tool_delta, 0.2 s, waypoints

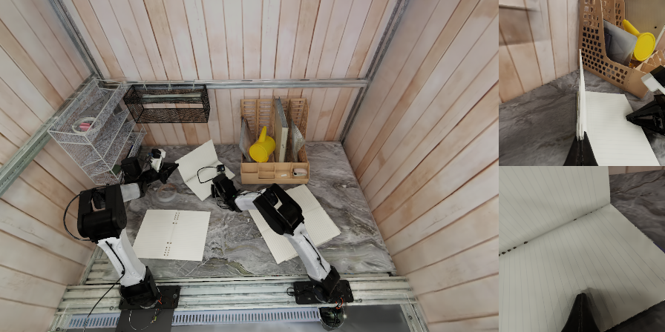R -164 858 600, -42 51 75, 91 22 36, 0. L -341 743 620, 71 21 68, 70 -9 -71, 2. Camera 879, -1 77 64, 100 1 0

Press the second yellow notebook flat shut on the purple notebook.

R494504511500501499500 L496496499502499499498
